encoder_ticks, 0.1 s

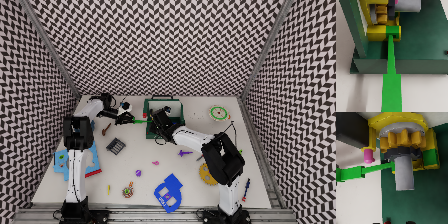R joints 40 111 76 -8 7 51, 416 16 112, 63 37 -69, -6 -86 -51, 20. L joints -1 145 123 -66 60 88, 488 153 74, 0 -87 -50, -100 -1 1, 22. Camera -109 -52 870, 64 0 -77, 0 -100 0
2499,3307,2911,1958,2127,2631,20,2042,3696,3443,1302,2736,3046,22

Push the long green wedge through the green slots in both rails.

2499,3307,2911,1958,2127,2631,20,2037,3691,3431,1317,2735,3036,20
